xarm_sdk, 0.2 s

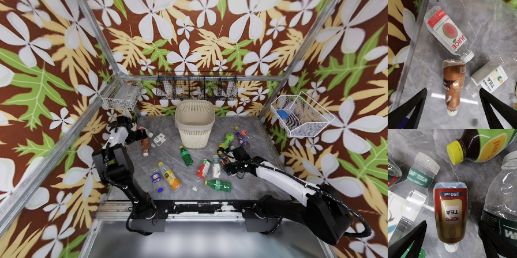R 237 -180 50, 32 15 -94, 44 -90 1, 92. L 424 450 102, 41 -3 -91, 29 -94 16, 96. Camera -48 64 797, 63 0 -78, 0 -100 0
right.set_servo_cartesian([236.5, -180.3, 50.3, 179.5, -20.7, 26.2])
right.set_gripper_position(810)
left.set_servo_cartesian([424.2, 450.3, 102.0, 170.1, -21.9, 20.7])
left.set_gripper_position(850)

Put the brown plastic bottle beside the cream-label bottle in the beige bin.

right.set_servo_cartesian([245.5, -172.3, 23.1, 179.6, -23.1, 26.7])
right.set_gripper_position(639)
left.set_servo_cartesian([424.2, 450.2, 102.0, 170.1, -21.9, 20.7])
